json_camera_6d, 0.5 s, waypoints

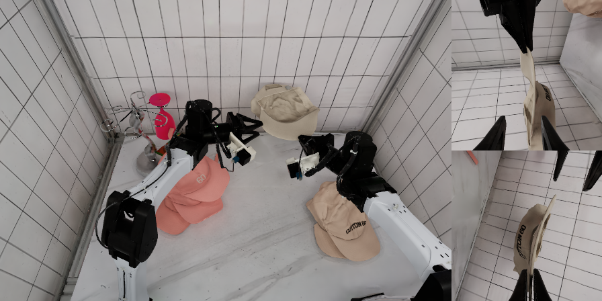R 230 -33 789, -49 -49 72, -27 -70 -66, 6. L 91 -64 790, 95 -13 27, -13 65 75, 35. Camera 903, 0 -64 -77
{"right": {"position": [0.230, -0.033, 0.789], "rotation": [-0.829, 0.518, -0.211, -0.271, -0.702, -0.659], "gripper": 0.006}, "left": {"position": [0.091, -0.064, 0.790], "rotation": [0.271, 0.749, -0.605, -0.127, 0.650, 0.749], "gripper": 0.035}}

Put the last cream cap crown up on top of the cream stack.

{"right": {"position": [0.230, -0.033, 0.789], "rotation": [-0.830, 0.516, -0.209, -0.271, -0.703, -0.658], "gripper": 0.000}, "left": {"position": [0.121, -0.058, 0.813], "rotation": [0.274, 0.731, -0.625, -0.155, 0.675, 0.721], "gripper": 0.036}}
